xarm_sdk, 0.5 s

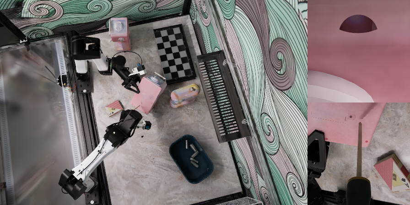R 251 14 210, 9 60 -80, -33 -74 -59, 24. L 317 158 111, 59 -80 -14, -44 -46 77, 46. Camera 343 -236 1417, 3 23 -97, 99 -13 0
right.set_servo_cartesian([251.2, 14.2, 209.9, -143.4, 7.6, -18.6])
right.set_gripper_position(224)
left.set_servo_cartesian([316.8, 157.6, 110.6, 100.5, -38.5, 30.0])
left.set_gripper_position(425)

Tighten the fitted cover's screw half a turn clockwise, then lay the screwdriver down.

right.set_servo_cartesian([249.0, 10.0, 230.1, -141.2, 5.6, -17.8])
right.set_gripper_position(0)
left.set_servo_cartesian([316.3, 155.8, 108.6, 100.8, -37.7, 29.6])
left.set_gripper_position(13)
